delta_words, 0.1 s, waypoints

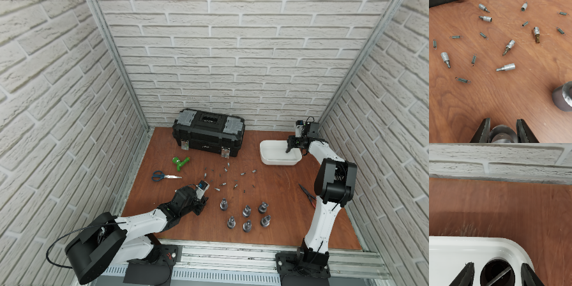R 451 764 654, 1 72 69, 100 1 -2, 49. L -58 813 338, 52 63 58, 74 0 -67, 24. Camera 870, -1 77 64, 100 1 0

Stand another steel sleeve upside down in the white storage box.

R left 42 up 78 near 35 tipnear 3 cw 3 tipleft 14 open 31 L right 1 away 1 tipaway 0 close 24
